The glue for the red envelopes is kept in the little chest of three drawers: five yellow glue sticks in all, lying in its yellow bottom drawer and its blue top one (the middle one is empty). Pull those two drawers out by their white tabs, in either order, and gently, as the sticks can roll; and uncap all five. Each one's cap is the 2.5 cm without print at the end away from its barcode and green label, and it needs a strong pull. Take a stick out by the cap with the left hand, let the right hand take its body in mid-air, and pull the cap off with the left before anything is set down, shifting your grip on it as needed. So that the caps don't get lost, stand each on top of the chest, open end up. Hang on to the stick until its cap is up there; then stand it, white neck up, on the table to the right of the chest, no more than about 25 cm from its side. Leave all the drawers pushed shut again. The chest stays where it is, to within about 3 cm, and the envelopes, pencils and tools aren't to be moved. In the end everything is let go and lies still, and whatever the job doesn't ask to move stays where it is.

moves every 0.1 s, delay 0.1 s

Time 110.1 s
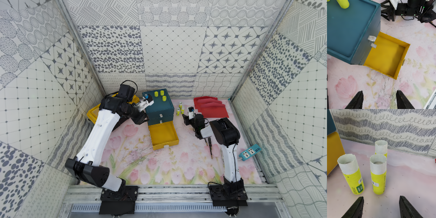C551 R542714412465529589593501536046 L471647355542582538562504422042

R500503500 L501499502
R500503500 L501500502
R500503500 L501501502
R500503500 L501502501
R500503500 L501501501
R500503500 L501502501
R500503500 L501501501
R499502500 L501501501
R496486485500502501474 L501501501
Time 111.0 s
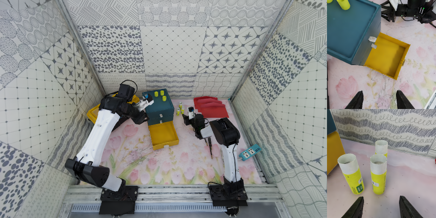C551 R542714412465529589593500537046 L471647356543582539562504422042

R493470471501505502474
R490456457502507503486
R485442455505508504500
R488448460505509504500
R493464463503509503500
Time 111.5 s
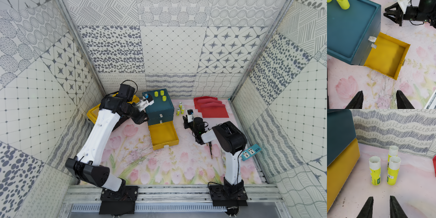C551 R536701396467527590594501534020 L471647356542582538562504422042

R497478466500509502500
R497486464499509502500
R495484463499509502500
R494483463500508502500
R494484463500508502500
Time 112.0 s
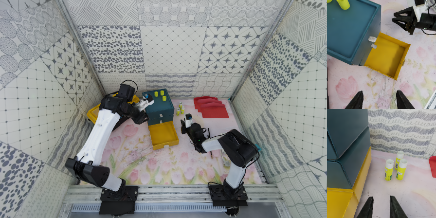C551 R530693380471526592595501530020 L471647356543582538562504422042

R494488463500508502500
R495491464500508501500
R494495464499508501500
R494496464499509501500
R494497465499509501500
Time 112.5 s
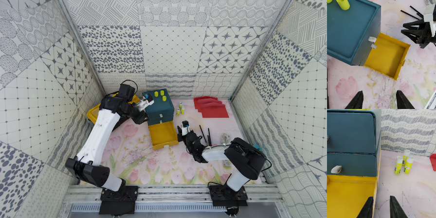C551 R523690364473525593596501528020 L471647356543582538562504422042

R494502465500508501500
R494505465500509501500
R494507466499508500500
R492511468499508500500
R492518470499508500500
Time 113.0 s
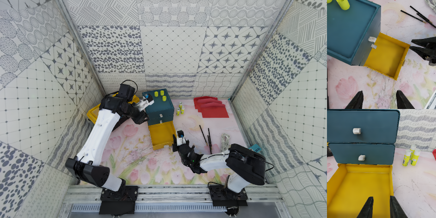C551 R515690349474525593596502526020 L471647356543582538562504422042

R492521474499508499500
R489527479499507499500
R487527484499507500500
R484527487500506501500
R484529491500505502500
